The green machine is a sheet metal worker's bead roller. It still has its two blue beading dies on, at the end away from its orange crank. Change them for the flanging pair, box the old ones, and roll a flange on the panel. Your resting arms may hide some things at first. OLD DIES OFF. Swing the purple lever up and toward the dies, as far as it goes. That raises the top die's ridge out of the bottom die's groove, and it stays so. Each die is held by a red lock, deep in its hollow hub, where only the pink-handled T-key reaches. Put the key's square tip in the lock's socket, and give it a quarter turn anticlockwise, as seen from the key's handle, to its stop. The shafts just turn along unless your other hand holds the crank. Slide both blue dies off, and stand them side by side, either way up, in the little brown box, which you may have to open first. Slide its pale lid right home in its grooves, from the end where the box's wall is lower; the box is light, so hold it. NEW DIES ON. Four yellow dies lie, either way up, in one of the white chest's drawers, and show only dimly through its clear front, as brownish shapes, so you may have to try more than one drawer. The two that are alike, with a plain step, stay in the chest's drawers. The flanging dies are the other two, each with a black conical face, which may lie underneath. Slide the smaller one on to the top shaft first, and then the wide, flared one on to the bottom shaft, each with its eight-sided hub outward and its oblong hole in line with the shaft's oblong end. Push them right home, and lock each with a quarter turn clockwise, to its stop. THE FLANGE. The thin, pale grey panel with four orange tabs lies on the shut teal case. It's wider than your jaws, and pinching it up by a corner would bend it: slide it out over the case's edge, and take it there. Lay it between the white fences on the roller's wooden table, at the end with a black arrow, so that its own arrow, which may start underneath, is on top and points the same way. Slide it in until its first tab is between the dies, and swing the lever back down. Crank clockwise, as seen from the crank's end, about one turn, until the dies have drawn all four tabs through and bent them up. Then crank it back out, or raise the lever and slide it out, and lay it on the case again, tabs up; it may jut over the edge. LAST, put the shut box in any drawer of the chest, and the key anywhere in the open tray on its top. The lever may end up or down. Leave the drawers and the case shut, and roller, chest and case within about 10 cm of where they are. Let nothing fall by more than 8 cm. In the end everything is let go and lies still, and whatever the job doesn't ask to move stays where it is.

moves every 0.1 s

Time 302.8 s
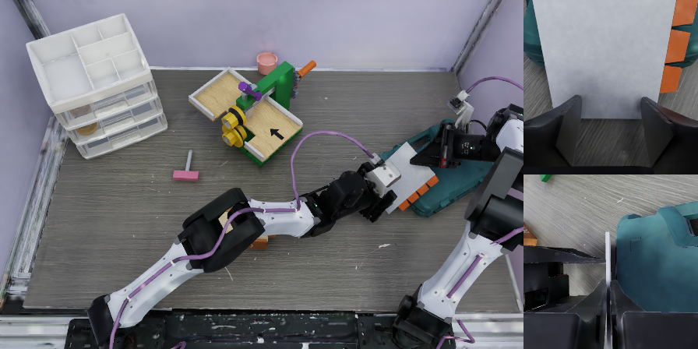C560 R590719383427552544568564537003 L576738371583528548550499414056

R500502498 L501497499
R500502498 L501497499
R500502499 L501497500
R500502499 L500497500
R501502499 L500497500
R500502499 L501497500
R500502499 L500498500
R500502499 L501498499
R500502499 L501498499
R500502499 L501498499
R500502499 L501498499
R500502499 L501498499
R500502499 L501498499
L501498499
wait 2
L490494494499500501500
L480490488499500503500
L469487482498500504500
L467473482500500502500
R505490503 L470465487507497501500
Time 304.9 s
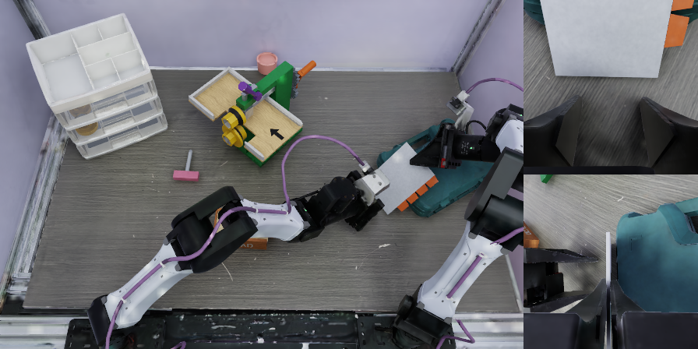C560 R590719383427552544567565534003 L566742365580539546550500414056

R510479505 L474462492514494500500
R507471509496500499498 L481461498521492499500
R501465513493501500498 L485460501525491499500
R486472512486504501498 L486458504528489499500
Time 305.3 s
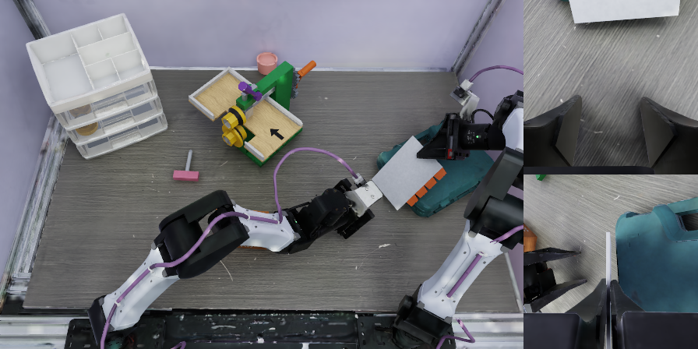C560 R592713385431560541572562532003 L558741362574539555554515417056

R472481509480507502498 L483458506528488499500
R464487506476511502498 L478457506528486500500
R464487508475514501498 L474456506528485500500
R467484511477518499498 L470454505527483501500
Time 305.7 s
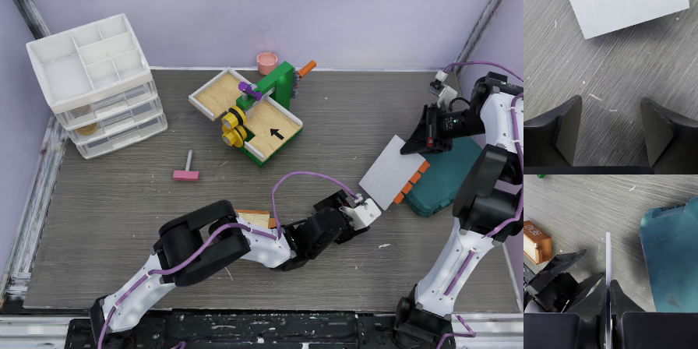C560 R581712386436571529576564512003 L551739361565531569558538428056

R468480514480520497498 L467453503527483501500
R467480514481522496498 L465451502526481501500
R466478515483523495498 L464449502525481500500
R467475516487524495498 L480445512521482493500
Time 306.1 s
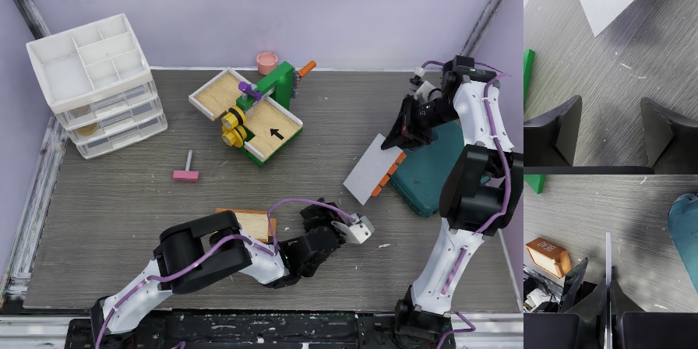C560 R570711388447582521582556486003 L541737360551524582559559446056

R468474516490525496498 L495441522517485487500
R480477513494520498498 L508440529513488482500
R490477512500514501498 L516446528511491481500
R499476512504509503498 L512460525508493483500
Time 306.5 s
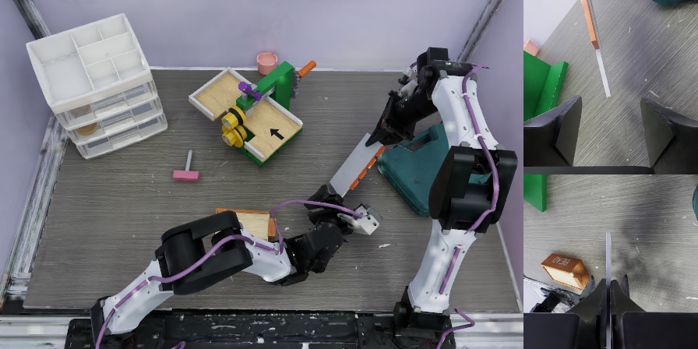C560 R563710389456588518582548467003 L544727365545511589568560458056

R501477511506505503498 L507472522506494486500
R500477510507503504498 L505476519505496488500
R500476510508502504498 L506473517505496487500
R499479508507501504498 L505471513505497487500
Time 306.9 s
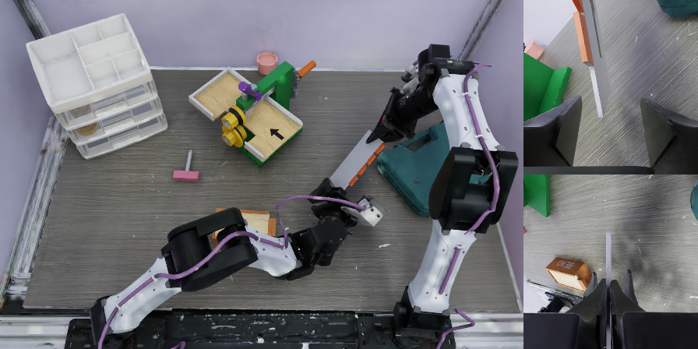C560 R563708390457588521581548466003 L545726369543509590570560461056

R498483505505501504498 L505472513505497487500
R498490503503500504498 L505473513505497487500
R499497501501500503498 L506473514505497487500
L505473515505497487500
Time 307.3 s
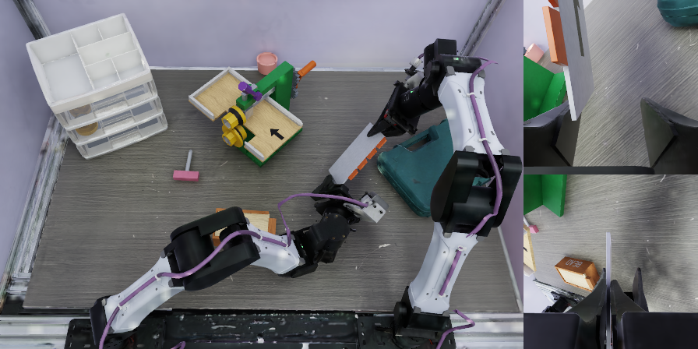C560 R563704391454585525579552467003 L547725370542507591572558462056

R500503500 L503473514505497487500
R500503500 L502474511504498488500
R500504500 L501475509504498489500
R500504500 L501475508504498489500
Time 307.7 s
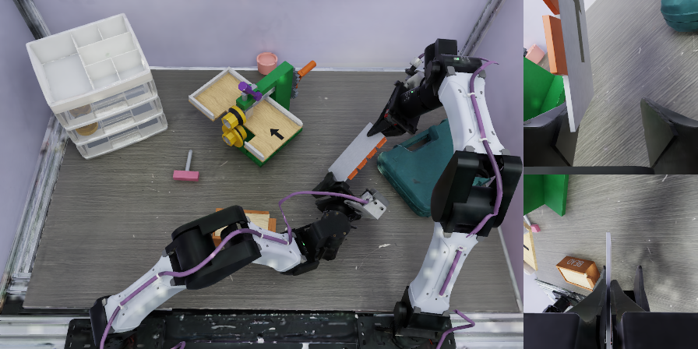C560 R562704391454585525579552467003 L547725372541506591573558463056

R500504500 L501475507504499489500
R500503500 L501475507504499489500
R500503500 L501477507504499490500
R500503500 L502479505503499491500
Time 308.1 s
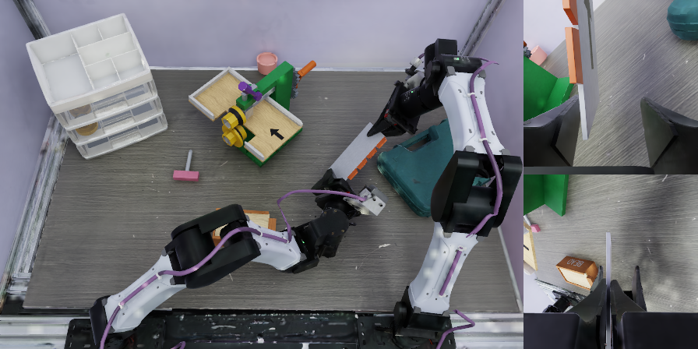C560 R562704391454585525579552467003 L547722373540503591576555465056

R500503500 L502483502503500493500
R500503500 L502489500502500496500
R500503500 L500494499
R500503500 L500497499
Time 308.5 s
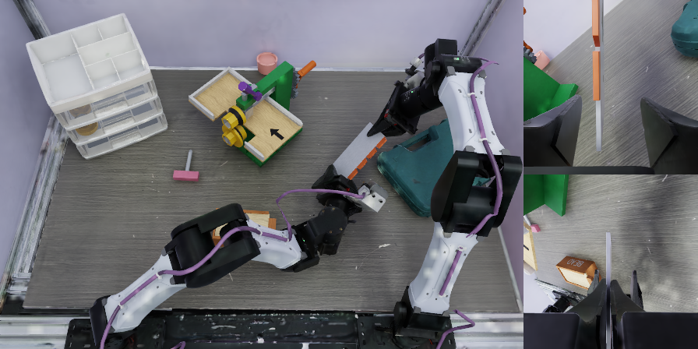C560 R562704391454585525579552467003 L547719374540499592579552466056

R500503500
R500503500
R500502500
hold
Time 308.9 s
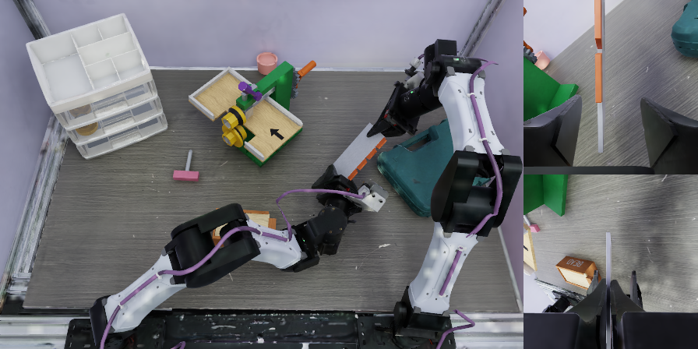C560 R562704391454585525579552467003 L547719374540499592579552466056

hold
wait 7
L496498499499500500484
L493496500500500500484
L493497500500500500476
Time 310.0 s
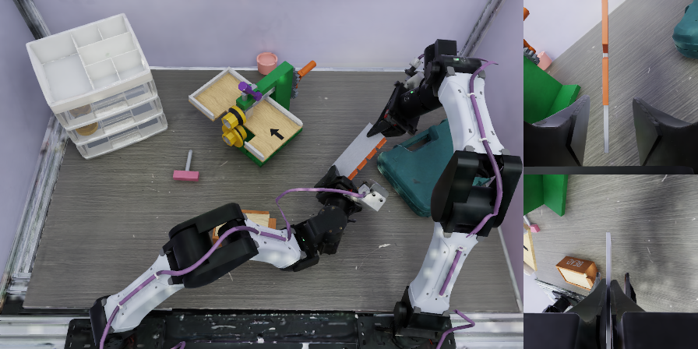C560 R562704391454585525579552467003 L547717374540499592579552466039

L494501500500500500487
L496505501499500500491
L496507501
L496507501
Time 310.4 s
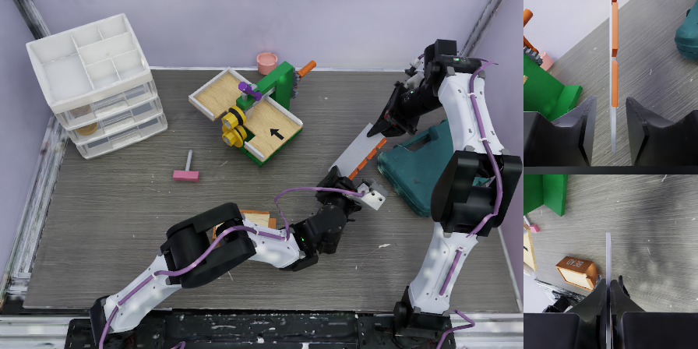C560 R563704391454585525579552467003 L547717373540499592579552466028

L496507501
L496506501499500501487
L497503502500500500487
L498501502500500499491
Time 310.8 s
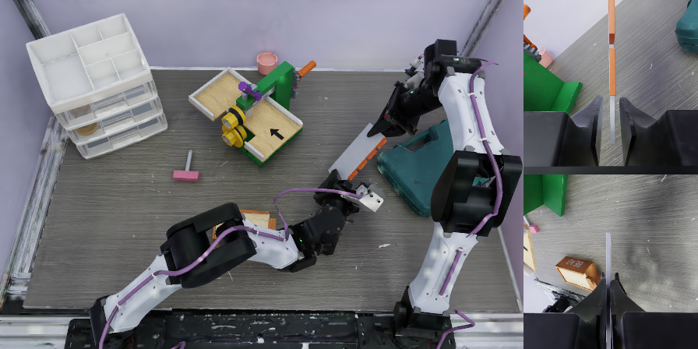C560 R563704391454585525579552467003 L545718373540500592578553466016

hold
hold
L502499499
L502499499500500499485
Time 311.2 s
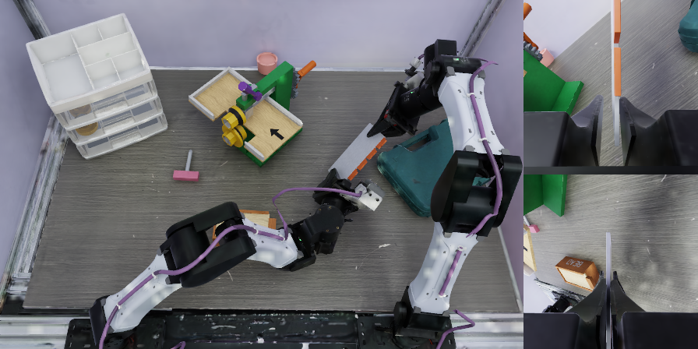C560 R563704391454585525579552467003 L545718374540500592578553466012

L502499499500500499485
L501499499500500499492
hold
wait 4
R501501500500500499514
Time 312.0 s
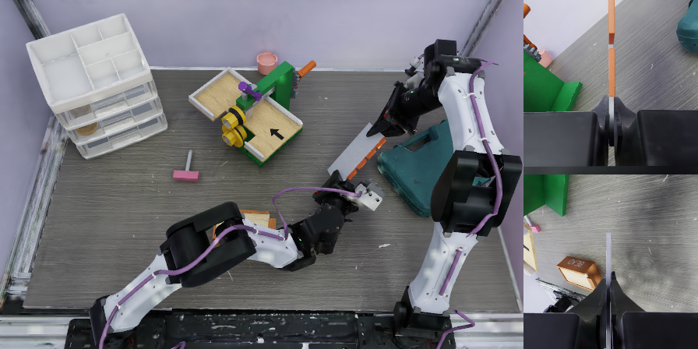C560 R562704391453585525578553467003 L545718374540500592578552466003

R501501500500500499508
R501501500500500499506
hold
hold
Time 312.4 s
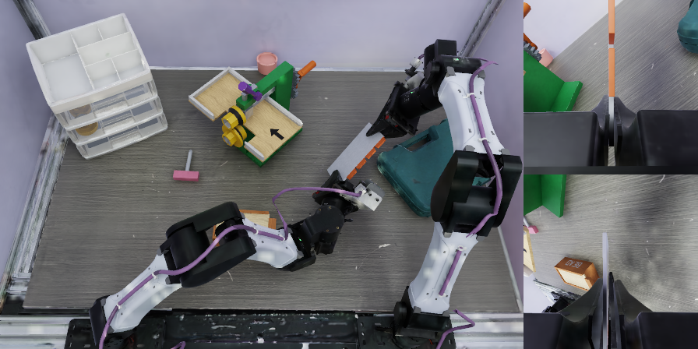C560 R563704391454586525579552467010 L545718374540500592578552466003

hold
hold
R500500500500500501527
R499500500500500501527
R499500500500500501519
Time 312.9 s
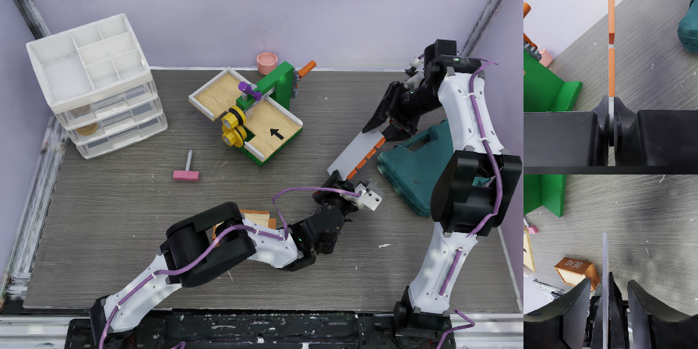C560 R563705391454586525579552467036 L545718374540500592578552466003

hold
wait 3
R508487502
R516475504
R519470505
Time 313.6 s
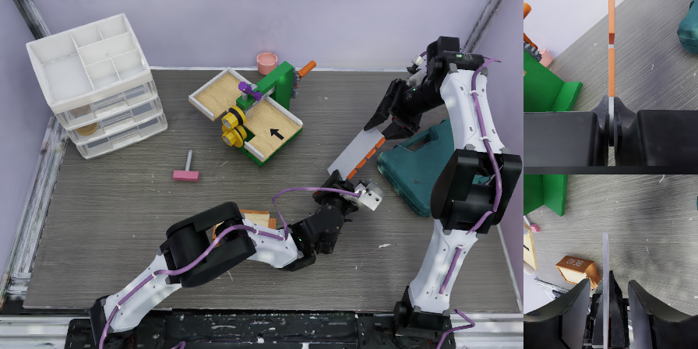C560 R565702393454585525579552467036 L545718374540500592579552466003

R516461505508499498500
R508458500513497496500
R499455500519495495500 L502500499499500494498
R496447502525494493500 L503499497498499487498
